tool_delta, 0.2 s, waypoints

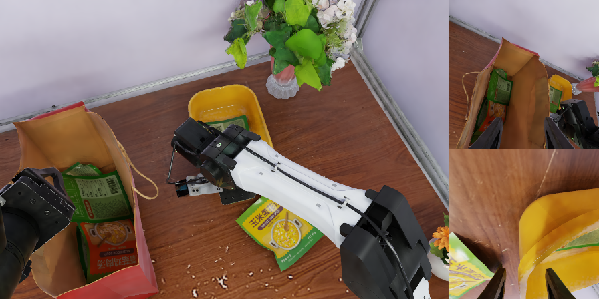R 27 712 296, 18 94 30, -22 -26 94, 45. L -230 414 159, -16 63 76, 79 -38 48, 46. Camera 774, -1 89 46, 100 1 0

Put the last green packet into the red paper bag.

R496502483501502500505 L500500500500500500501
